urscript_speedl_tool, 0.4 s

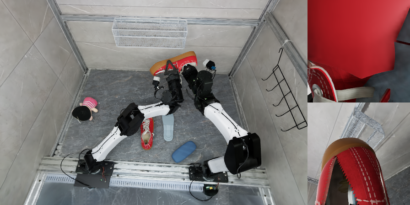R 166 579 613, -24 2 97, 49 86 11, 6. L 89 598 637, -19 -43 88, -28 -84 -47, 86. Camera 938, 0 83 56, 100 0 0

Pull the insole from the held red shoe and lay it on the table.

speedl(in_tool([0.003, 0.000, -0.015, 0.01, 0.00, -0.05]), a=5) # right
rq_move(255) # right
speedl(in_tool([-0.001, 0.002, -0.001, -0.01, 0.00, -0.01]), a=5) # left
rq_move(132) # left
